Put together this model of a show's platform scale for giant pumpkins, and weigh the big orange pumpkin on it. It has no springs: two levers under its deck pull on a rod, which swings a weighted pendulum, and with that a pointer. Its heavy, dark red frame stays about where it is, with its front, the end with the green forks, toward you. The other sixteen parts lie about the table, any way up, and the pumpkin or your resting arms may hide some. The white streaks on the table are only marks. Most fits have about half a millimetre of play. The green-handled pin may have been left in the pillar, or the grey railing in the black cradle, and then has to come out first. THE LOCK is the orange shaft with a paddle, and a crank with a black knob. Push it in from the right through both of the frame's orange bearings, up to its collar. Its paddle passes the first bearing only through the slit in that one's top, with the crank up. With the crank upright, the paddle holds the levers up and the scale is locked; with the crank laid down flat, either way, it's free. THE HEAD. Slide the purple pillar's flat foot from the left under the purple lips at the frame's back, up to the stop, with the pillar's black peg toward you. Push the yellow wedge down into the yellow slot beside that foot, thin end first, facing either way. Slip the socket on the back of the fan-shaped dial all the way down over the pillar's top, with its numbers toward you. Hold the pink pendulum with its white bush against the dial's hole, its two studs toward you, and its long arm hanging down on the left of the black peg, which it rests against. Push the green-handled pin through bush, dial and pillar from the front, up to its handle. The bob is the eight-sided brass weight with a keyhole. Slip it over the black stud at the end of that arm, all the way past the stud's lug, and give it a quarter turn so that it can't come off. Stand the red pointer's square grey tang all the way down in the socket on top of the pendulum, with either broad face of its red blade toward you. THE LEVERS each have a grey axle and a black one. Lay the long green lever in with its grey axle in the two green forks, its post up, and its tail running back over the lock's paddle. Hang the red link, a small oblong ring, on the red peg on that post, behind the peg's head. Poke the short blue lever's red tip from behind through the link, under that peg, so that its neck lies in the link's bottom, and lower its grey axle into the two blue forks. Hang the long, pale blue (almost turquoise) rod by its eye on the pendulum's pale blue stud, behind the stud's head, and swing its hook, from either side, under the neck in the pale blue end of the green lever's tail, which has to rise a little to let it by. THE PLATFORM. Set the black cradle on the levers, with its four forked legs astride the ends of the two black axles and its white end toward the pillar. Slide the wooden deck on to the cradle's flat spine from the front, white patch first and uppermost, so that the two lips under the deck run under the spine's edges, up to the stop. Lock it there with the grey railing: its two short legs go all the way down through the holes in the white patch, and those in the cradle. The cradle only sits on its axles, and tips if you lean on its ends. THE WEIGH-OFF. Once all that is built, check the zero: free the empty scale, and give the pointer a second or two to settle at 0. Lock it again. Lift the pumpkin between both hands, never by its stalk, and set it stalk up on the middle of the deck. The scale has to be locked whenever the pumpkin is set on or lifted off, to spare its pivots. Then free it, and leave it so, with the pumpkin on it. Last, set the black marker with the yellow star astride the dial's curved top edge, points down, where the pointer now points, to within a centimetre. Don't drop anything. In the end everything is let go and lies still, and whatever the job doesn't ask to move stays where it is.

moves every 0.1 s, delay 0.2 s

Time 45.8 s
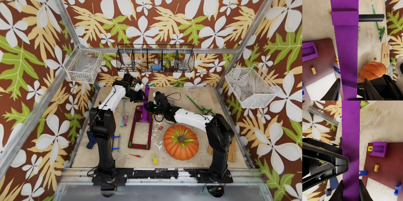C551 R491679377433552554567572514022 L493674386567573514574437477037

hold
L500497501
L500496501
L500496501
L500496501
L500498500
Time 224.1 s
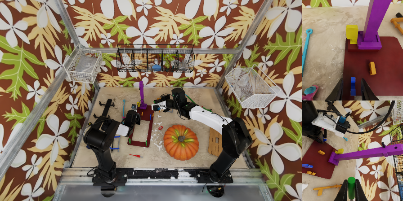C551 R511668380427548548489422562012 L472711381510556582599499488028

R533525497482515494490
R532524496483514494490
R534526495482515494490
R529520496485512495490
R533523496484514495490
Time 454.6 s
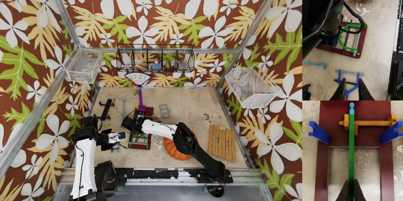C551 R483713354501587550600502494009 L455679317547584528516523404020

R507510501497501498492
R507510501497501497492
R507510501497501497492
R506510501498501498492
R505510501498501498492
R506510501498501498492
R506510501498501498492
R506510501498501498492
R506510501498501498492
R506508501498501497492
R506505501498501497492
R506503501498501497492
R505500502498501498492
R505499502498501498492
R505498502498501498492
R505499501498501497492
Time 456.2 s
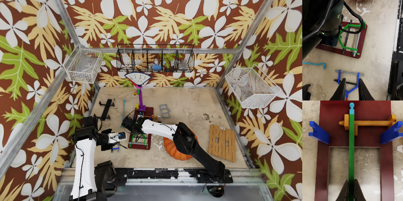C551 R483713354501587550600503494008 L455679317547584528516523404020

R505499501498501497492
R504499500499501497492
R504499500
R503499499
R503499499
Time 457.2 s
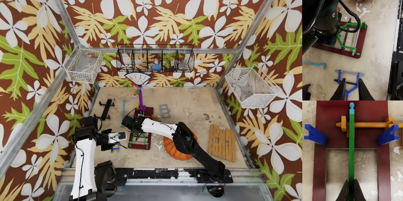C551 R484712355503587549600500493008 L455679317547584528516523404020

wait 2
R498499496
R497500494499499501492
R497500493
R497501493
R498502494
R498504495
R498505495
R498507495
R498509495
R498511495
R498510495
R499510495
R499510495
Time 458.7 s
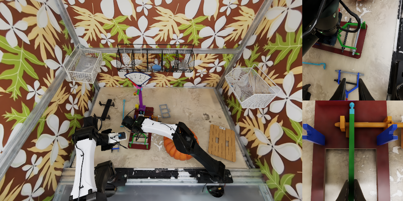C551 R485713355504587549600500493008 L455679317547584528516523404020

R498510495
R498510495
R498510495
R499510495
R499510495
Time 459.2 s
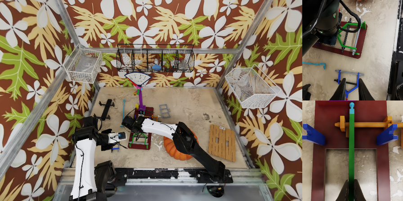C551 R485713355504587549600500493008 L455679317547584528516523404020

R498510495
R499510496
R499510496
R499510496
R499510496
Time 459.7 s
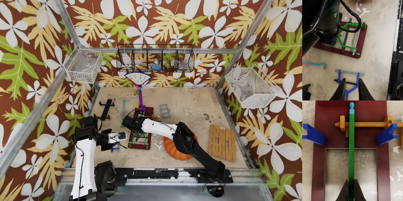C551 R485713355503587549600500493009 L455679317547584528516523404020

R498507494
R497504493
R497503492
R497501491
R497502491
R497502491
R497503491
R497503491
R498505493
R499506495
R499506495
R499506495
R499506495
R499506495
R499506495
R499506495
R499506495
R499506495
R499506495
R499506495
R499506495
R499506495
R499506495
R497504492
R496502490498498500492
R496502489498498500492
R496501489498498500492
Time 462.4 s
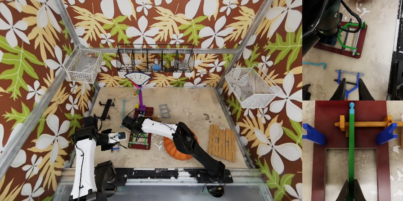C551 R485713354503587549600501492008 L455679317547584528516523404020

R496502489498498500492
R497503489
R498504492
R499504495
R499503495
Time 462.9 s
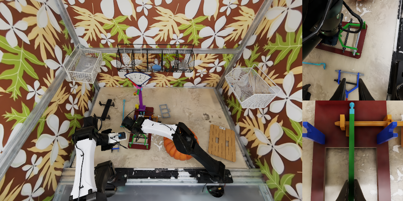C551 R485713354504586550600500493008 L455679317547584528516523404020

R499503495497499501492
R498502495497499501492
R498502495497499501492
R498502495497499501492
R498502495497499501492
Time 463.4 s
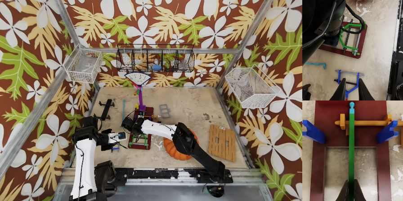C551 R485713354504586551600499493008 L455679317547584528516523404020

R498502495497499501492
R498502495497499501492
R499502496497499501492
R499502496497499501492
R499502496497499501492
R499502495497499501492
R499502496
R499502496
R499502496
R499502496
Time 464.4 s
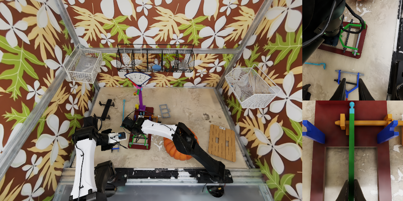C551 R485713354504586550600500493009 L455679317547584528516523404020

R499502496
R499501496
R499502497
R499502497
R499501497
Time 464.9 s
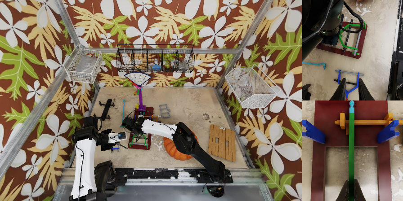C551 R485713354503587549600501493008 L455679317547584528516523404020

R498502496
R497503495500498499492
R497503496501498499493
R497504496
R497504496
R497504496
R497504496
R497504496
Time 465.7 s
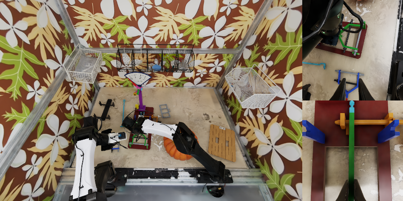C551 R485713354503587549600501493008 L455679317547584528516523404020

R497504496
R497503496
R497503496
R497503496
R497503496
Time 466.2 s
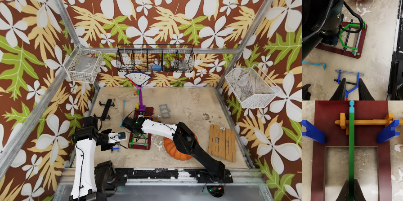C551 R485713354503587549600501493008 L455679317547584528516523404020

R497503496
R497503497
R497503497
R497503497
R497503497
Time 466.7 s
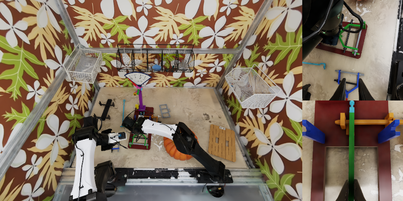C551 R485713354503587549600501493008 L455679317547584528516523404020

R497503497
R498503497
R498502497
R498502498
R498501497501499499515
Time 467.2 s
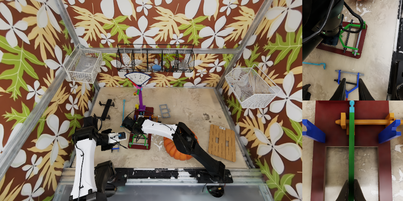C551 R484714354503587549600501493008 L455679317547584528516523404020

R498500497500499500515
R498500498500499500513
R502498502
R502498502
R502498503
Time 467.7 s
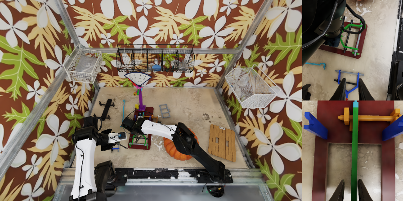C551 R483714352501588548600501496022 L455679317547584528516523404020

R502497503
R502497503
R502498503
R502498503502502499500
R503497503502502499500
R502497503502502499500
R502497503
R502498503
R502497503
R503491499502502499535
R503484495502502499535
R504475495504503499519
R506468498505505500500
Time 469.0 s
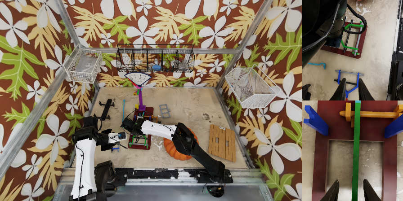C551 R482715349500589545600500498056 L455679317547584528516523404020

R505461499506505501500
R504454500506504503500
R506448504506502504500
R508442509505500505500
R513440511504497504500
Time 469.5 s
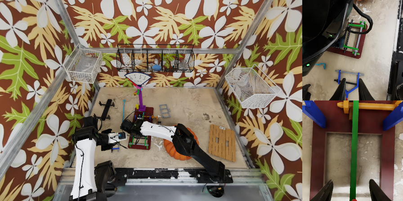C551 R483715347503590544600499496058 L455679317547584528516523404020

R517442518504495503500
R523449527505495500500
R527455534506495499500
R531461536505494497500
R537465538505493495500
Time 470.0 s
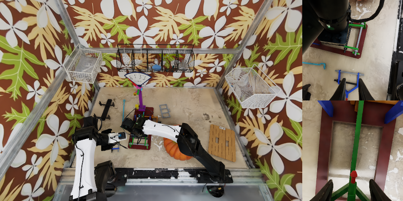C551 R484709342496594534600501508058 L455679317547584528516523404020

R543470539503491492500
R548474538501489491500
R554478535499486490500
R560482533497484488500
R571484533496483485500
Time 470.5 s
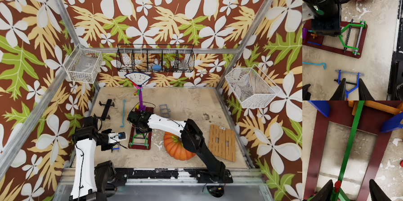C551 R489708347491597523597503525058 L455679317547584528516523404020

R566483532500489485500
R572486533500489483500
R565484532504494484500
R570487532503493484500
R566486531505497484500
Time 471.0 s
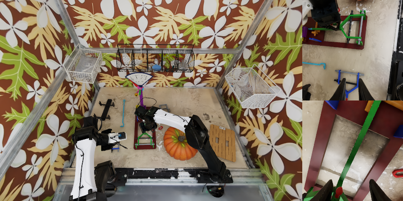C551 R496709348487599507588508546058 L455679317547584528516523404020

R569487531504496484500
R568488530504495484500
R564488530505498484500
R565488529505498484500
R564489528505498484500
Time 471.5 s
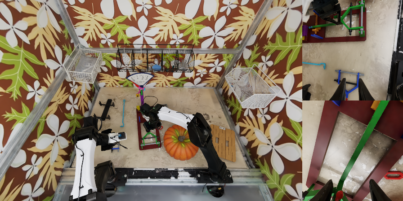C551 R503710349485599499582513556058 L455679317547584528516523404020

R564489528505497484500
R563489527505498484500
R561492527506500483500
R559494526507502483500
R558497526508503482500
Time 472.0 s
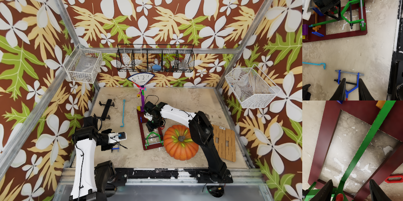C551 R506710350483598493577517562058 L455679317547584528516523404020

R559499526509504482500
R558499526509504481500
R559498526509505480500
R559498526508505479500
R559498526508505479500
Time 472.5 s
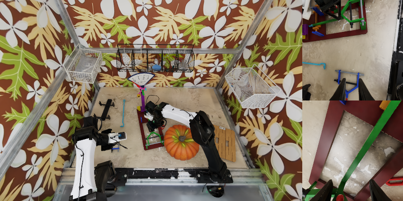C551 R506711350481598493575519563058 L455679317547584528516523404020

R559498526508505479500
R559498526508505479500
R559498526508505479500
R559498526508505479500
R559498526508506479500
R559498526508506479500
R559498526508506479500
R559498526508506479500
R559498526508506479500
R500500500500500500500
hold
R504500503
R511497511504502496500
R516495516506503495500
R518494518506504494500
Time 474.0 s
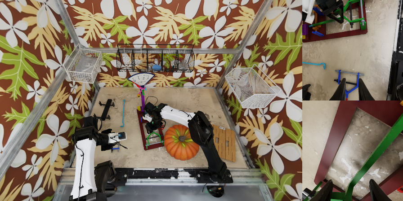C551 R503712346477597487572525564058 L455679317547584528516523404020

R518494518507504494500
R518495518507503494500
R515493518506503495508 L500500500500500500515
R514491519505503495508 L500500500500500500515
R511489520505502496500 L500500500500500500509
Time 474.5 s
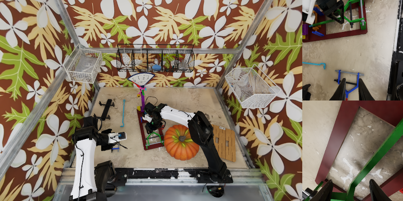C551 R503712346477597487573525564061 L455679317547584528516523404027

R507489519505502496500
R502488519506501498500
R499487519506501499500
R498480521507501500500
R496474523507501501500
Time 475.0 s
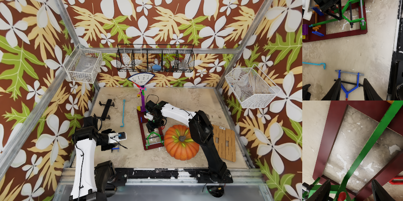C551 R506710348481597486574523563065 L455679317547584528516523404035

R496464522508501502500 L508505500498500500500
R496457520508501503500 L516510501497500500500
R503458516508502501500 L526519501494499499500
R509460515509503501500 L529526504493495500500
R509470514509503501500 L519520508495492500500
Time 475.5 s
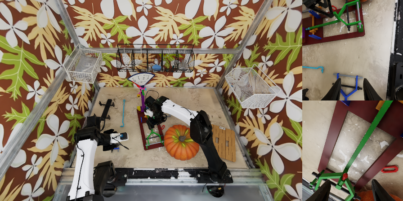C551 R507700350484598486575521563065 L460681316550584523511519403035

R516465516512505501500 L520519512496490501500
R522458518516507501500 L522520515497489500500
R525456518517508500500 L527523513497491500500
R529455519518509500500 L528524515496490500500
R531457519518510499500 L531523518496489500500
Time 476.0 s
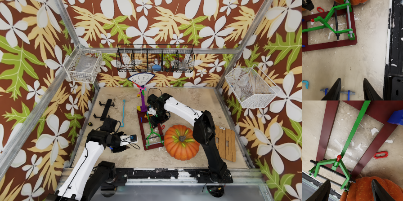C551 R516693349490599488578516561065 L472690314549586514511510401035

R534461518517511498500 L533523518497489499500
R533461519517511497500 L531522518498489499500
R530463519517511498500 L527518518500490498500
R527466518516510498500 L524514518501491498500
R523470516515509499500 L521512516502493498500
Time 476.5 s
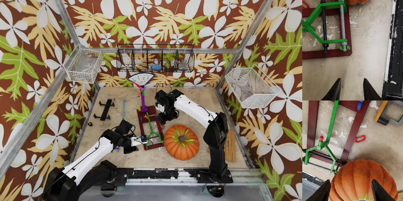C551 R529683350496600497584505555065 L483700315547588507517499401035

R514475516514507500500 L514507513503494498500
R511477516514506501500 L510506512504495498500
R509477517514506501500 L507505510504496499500
R510477517514506502500 L506507509503498499500
R509476517514506502500 L505507508503498500500
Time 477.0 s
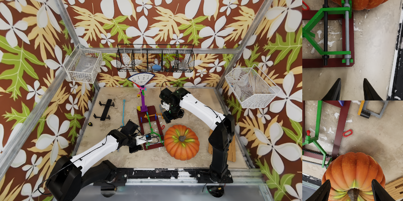C551 R536679350501600501586499551065 L488703317548588508521497402035

R508476517513505502500 L505507507503498500500
R506478517513505503500 L504505507504498500500
R503480517513504503500 L505506507504499500500
R500480517513504504500 L505508507503499500500
R499481517512504504500 L505508506503499500500
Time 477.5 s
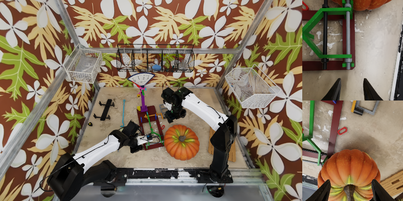C551 R539677350503600503587496549065 L489705318548588508522497402035

R499482516512504504500 L504506506503498500500
R498482517512504504500 L504503506504498499500
R497483516511503505500 L503502506503498499500
R496487514509502504500 L502502506503499500500
R496492511506501503500 L502502506503499500500
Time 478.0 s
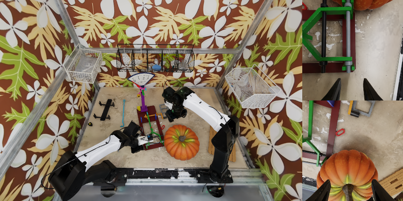C551 R540675351502600508588494547065 L490706318548588508522497402035

R496497507504501502500 L502502505
R497499503 L501502503
hold
hold
R500500498
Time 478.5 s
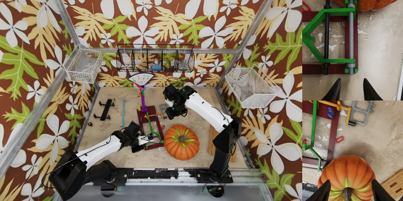C551 R539673354500599514589494545065 L490707320548587511523500403035

R500501498
R500501498
R500501498
hold
R501501498
R501502499
R501502499
R500502499
R500502499
R500502499 L503505500
R500502499 L506511500
R500502499 L508514501
